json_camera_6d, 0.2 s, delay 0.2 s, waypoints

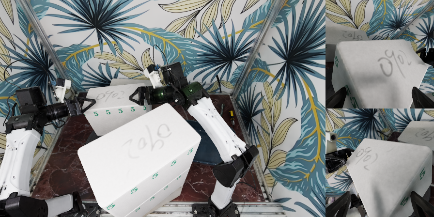R -88 -44 669, -81 7 58, 58 -8 81, 94. L -304 -23 679, 70 -28 65, 67 -6 -74, 94. Camera 877, 2 -63 -78
{"right": {"position": [-0.088, -0.044, 0.669], "rotation": [-0.103, -0.994, -0.031, 0.579, -0.085, 0.811], "gripper": 0.094}, "left": {"position": [-0.304, -0.023, 0.679], "rotation": [-0.250, -0.957, -0.148, 0.666, -0.059, -0.744], "gripper": 0.094}}

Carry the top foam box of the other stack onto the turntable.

{"right": {"position": [-0.140, -0.001, 0.668], "rotation": [-0.220, -0.972, -0.085, 0.392, -0.168, 0.905], "gripper": 0.094}, "left": {"position": [-0.294, 0.022, 0.659], "rotation": [-0.187, -0.955, -0.229, 0.558, 0.089, -0.825], "gripper": 0.094}}
